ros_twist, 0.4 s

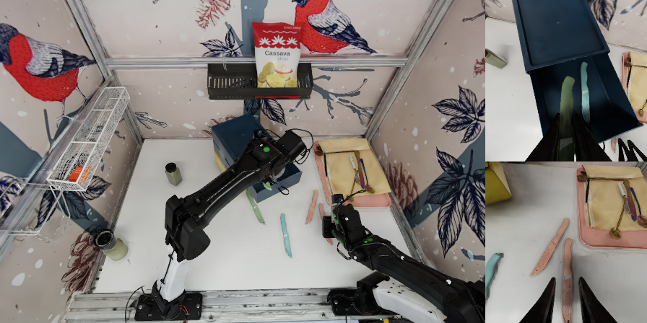R 261 -248 68, 73 -1 -68, 1 -100 3, 34. L 355 9 258, 60 7 -79, 18 -98 5, 17. Camera -133 85 883, 64 -2 -77, -2 -100 1

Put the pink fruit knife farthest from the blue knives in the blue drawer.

right_twist: {linear: {x: -0.012, y: -0.020, z: -0.033}, angular: {x: 0.01, y: -0.01, z: -0.02}}
right_gripper: {position: 0.035}
left_twist: {linear: {x: 0.003, y: -0.037, z: -0.015}, angular: {x: -0.01, y: 0.01, z: -0.01}}
left_gripper: {position: 0.000}
